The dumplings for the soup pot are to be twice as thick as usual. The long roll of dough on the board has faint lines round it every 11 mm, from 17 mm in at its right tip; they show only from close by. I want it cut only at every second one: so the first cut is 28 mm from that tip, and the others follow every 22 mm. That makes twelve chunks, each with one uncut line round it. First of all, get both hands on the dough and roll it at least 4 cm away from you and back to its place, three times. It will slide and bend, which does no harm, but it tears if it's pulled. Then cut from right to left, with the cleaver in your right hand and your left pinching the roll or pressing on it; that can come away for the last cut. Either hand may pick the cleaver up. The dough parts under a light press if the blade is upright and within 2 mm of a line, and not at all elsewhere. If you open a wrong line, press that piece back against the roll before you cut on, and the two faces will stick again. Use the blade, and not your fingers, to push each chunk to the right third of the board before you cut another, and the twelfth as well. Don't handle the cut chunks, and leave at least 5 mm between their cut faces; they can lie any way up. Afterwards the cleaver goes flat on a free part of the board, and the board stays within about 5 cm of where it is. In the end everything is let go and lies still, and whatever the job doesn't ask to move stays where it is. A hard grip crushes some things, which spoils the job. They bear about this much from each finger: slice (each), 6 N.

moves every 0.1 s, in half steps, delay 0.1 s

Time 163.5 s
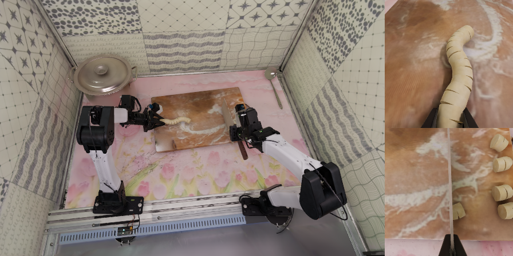C559 R552708374483579559598506521003 L471725394586547521527494404025

R546486504510504487498
R548486504508506487498
R548486504508508487498
R542486503508508487498
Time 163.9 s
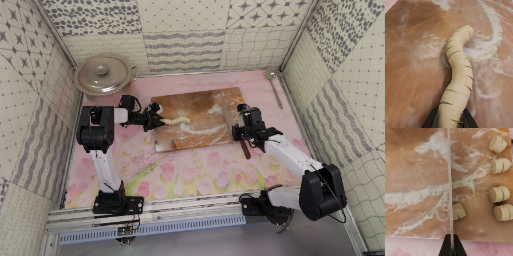C559 R554708374481579559597506523003 L471725394586547521527494404025

R538486503510508485498
R536486502510508485498
R536486502510508487498
R534486502510510487498
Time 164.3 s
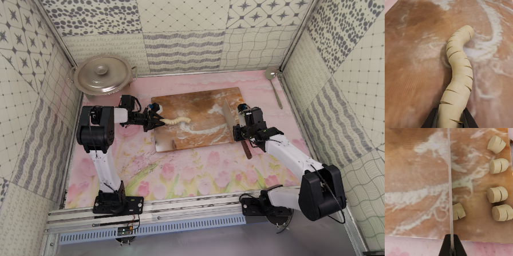C559 R554708374481579559597506524003 L471725394586547521527494404025

R534486502508510487498
R530486504508510487498
R524486505507508491498
R515488508507506493498
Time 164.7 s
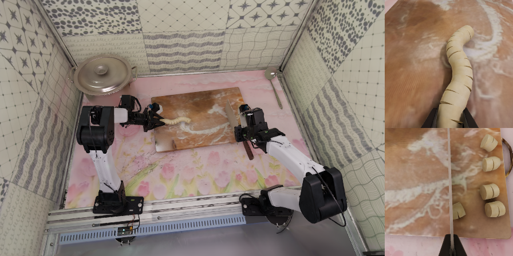C559 R558708373486579560598501521003 L471725394586547521527494404025

R507488509506504497498
R499488510506500501498
R495488509506500503498
R493488509505498505498
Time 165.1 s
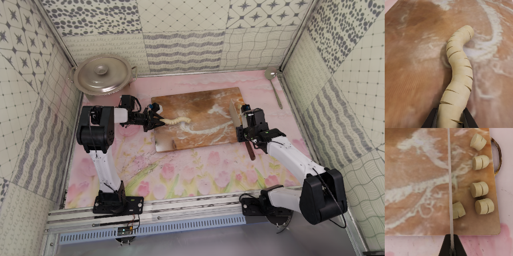C559 R560708373490579560598498519003 L471725394586547521527494404025

R491488509505498505498
R489488507505498505498
R489490507505498505498
R489490507505498505498
R491490507505498505498
R493492505503498504498
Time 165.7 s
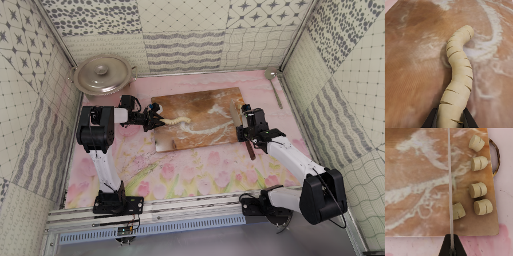C559 R560708374490578561598498519003 L471725394586547521527494404025

R494494503
R494498501
R494498501
hold
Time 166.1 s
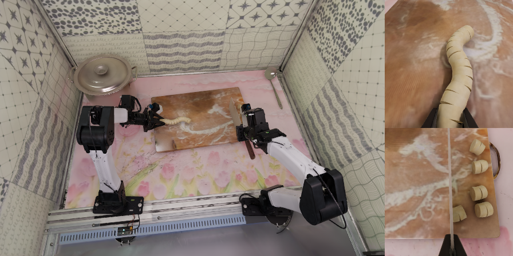C559 R559707374489578562598499519003 L471725394586547521527494404025

hold
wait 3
R488488501
R474478499
R449454506500510500498
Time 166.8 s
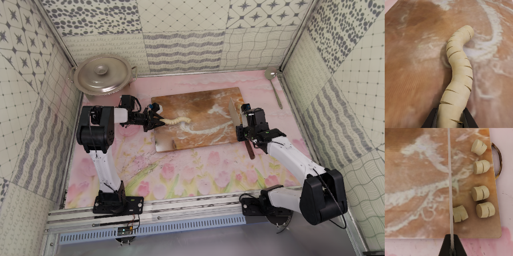C559 R558706374487577562598500520003 L471725394586547521527494404025

R428438509500516498498
R415432520498530498498
R415440522495540495498
R429464520493546493498
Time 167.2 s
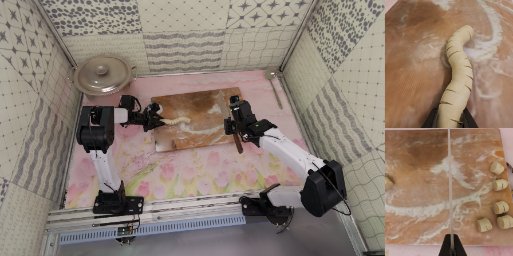C559 R539693378487575564598502518003 L471725394586547521527494404025

R446486516493546491498
R458500511493544489498
R487508504496536487498
R479508507497534488498
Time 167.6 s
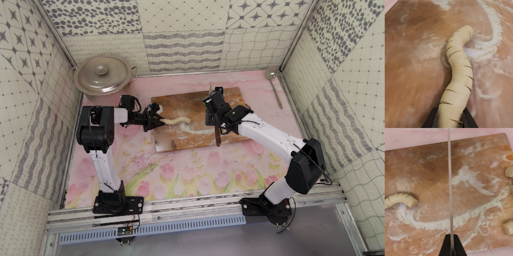C559 R525690382495577564600503503003 L471725394586547521527494404025

R471508507498534486498
R450506514500534486498
R463508508500528486498
R471514505500530486498
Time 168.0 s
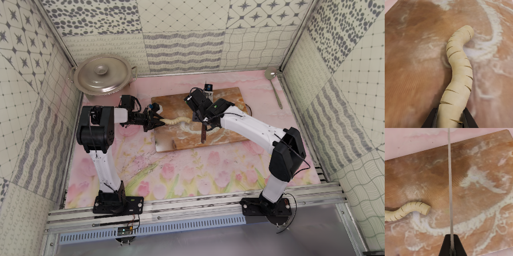C559 R513690385501577563600504492003 L471725394586547521527494404025

R473512507498532484498
R462512512500532482498
R457522507500532482498
R470530498498530480498
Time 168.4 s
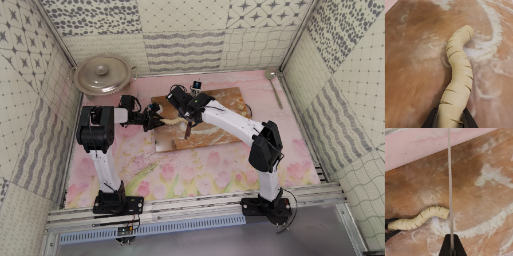C559 R500690388507578563598507481003 L471725394586547521527494404025

R490530497499528478498
R506532497499524476498
R517530496499520474498
R519528496501518474498
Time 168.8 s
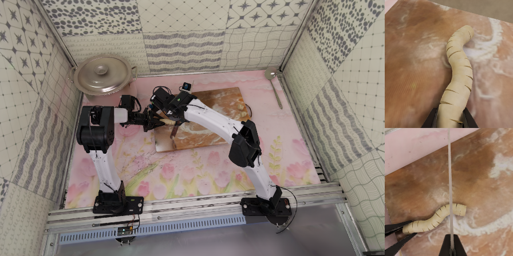C559 R493694389512579560596507472003 L471725394586547521527494404025

R525522493501512474498
R527524491501508474498
R529522491501506474498
R527524497503506476498
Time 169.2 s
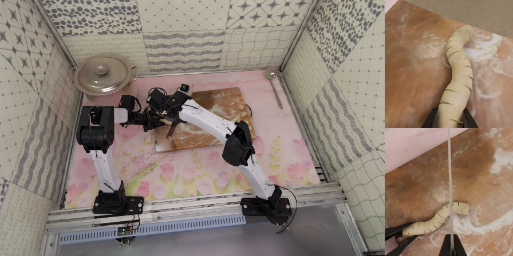C559 R491696389515579559595506468003 L471725394586547521527494404025

R527524497503506476498
R525526497503504476498
R522526499503504476498
R520526498503504476498
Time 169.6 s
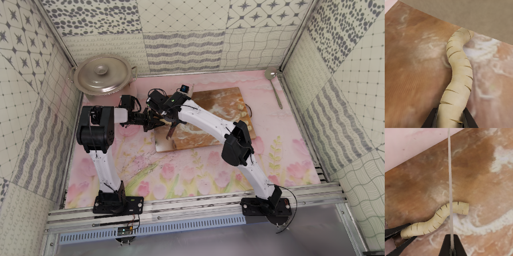C559 R491698390515579559594506467003 L471725394586547521527494404025

R522526499503504476498
R523520497503502478498
R525512497505502478498
R525508497505502478498
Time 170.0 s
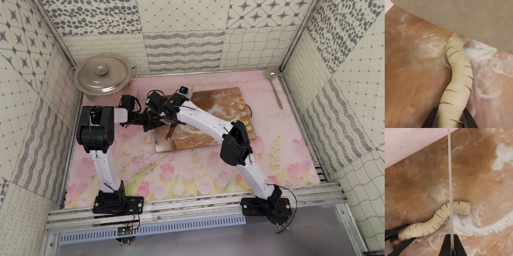C559 R490700390516579559594505467003 L471725394586547521527494404025

R529510495503502478498
R529510493503502476498
R529510493503502478498
R525512495502502480498
